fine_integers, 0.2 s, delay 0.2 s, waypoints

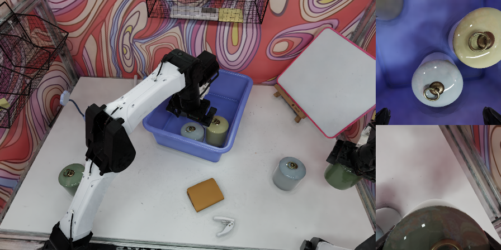R 243 -431 151, 33 -21 -92, -49 -87 2, 82. L 385 14 154, 17 -7 -98, -41 -91 -1, 93. Camera -123 -3 736, 64 4 -77, 6 -100 0
24315,-43061,15051,28718,-7448,5761,8193,38543,1372,15355,30247,-6565,2849,9314

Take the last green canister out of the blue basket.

25844,-43463,10051,28618,-7073,6898,6612,38629,1306,15387,30232,-6504,2767,9328
